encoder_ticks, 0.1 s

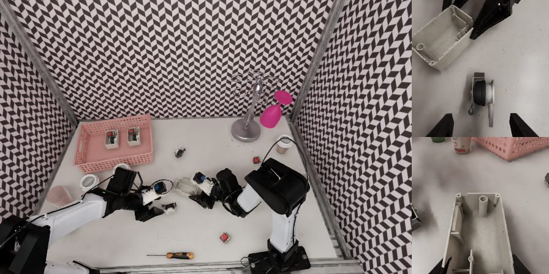R joints 31 105 23 52 -26 -15, 287 -51 30, 45 77 -46, 87 -50 1, 56. L joints -28 81 38 -17 31 43, 230 86 69, 14 -65 -74, -98 -20 -1, 54. Camera -147 -36 874, 64 -9 -76, -14 -99 0
2397,3240,2310,2635,1754,1878,56,1729,2971,2476,1853,2399,2542,54

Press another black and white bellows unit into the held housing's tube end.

2397,3240,2310,2635,1754,1878,15,1718,3023,2474,1898,2408,2551,54
